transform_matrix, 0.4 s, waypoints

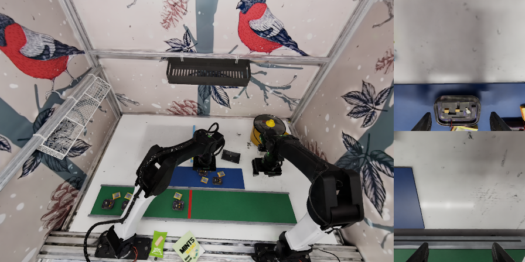R 299 -267 82, 0 0 -100, 0 -100 0, 64. L 336 -1 29, 0 -1 -100, 0 -100 1, 63. Camera -82 29 809, 66 2 -75, 4 -100 1
right matrix: 1.000 0.001 -0.001 0.299 0.001 -1.000 0.001 -0.267 -0.001 -0.001 -1.000 0.082; gripper: 0.064
left matrix: 1.000 0.000 0.001 0.336 0.000 -1.000 -0.011 -0.001 0.001 0.011 -1.000 0.029; gripper: 0.063

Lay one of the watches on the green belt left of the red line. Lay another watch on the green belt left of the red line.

right matrix: 1.000 -0.013 0.001 0.299 -0.013 -1.000 -0.004 -0.267 0.001 0.004 -1.000 0.082
left matrix: 1.000 -0.021 -0.008 0.332 -0.021 -1.000 0.006 0.003 -0.008 -0.006 -1.000 0.017; gripper: 0.064
